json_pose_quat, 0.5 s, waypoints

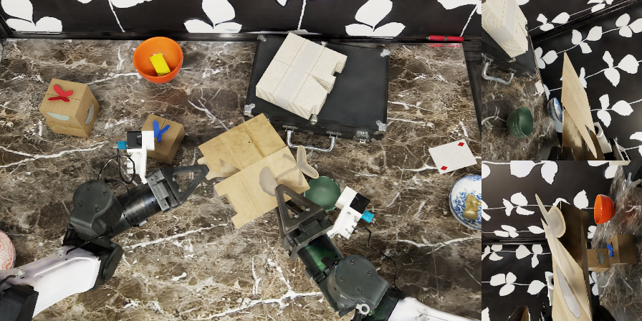R 258 -55 200, 86 51 0, 0 1 -100, 46. L 310 82 184, 51 -86 -2, -28 -19 94, 2. Camera -1 -3 939, 40 2 -92, 1 -100 -2
{"right": {"position": [0.258, -0.055, 0.200], "rotation": [0.615, -0.612, 0.353, -0.349], "gripper": 0.046}, "left": {"position": [0.310, 0.082, 0.184], "rotation": [0.634, 0.710, 0.065, 0.297], "gripper": 0.002}}

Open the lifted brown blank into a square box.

{"right": {"position": [0.259, -0.052, 0.213], "rotation": [0.613, -0.634, 0.336, -0.330], "gripper": 0.081}, "left": {"position": [0.302, 0.075, 0.204], "rotation": [0.541, 0.705, -0.106, 0.446], "gripper": 0.000}}
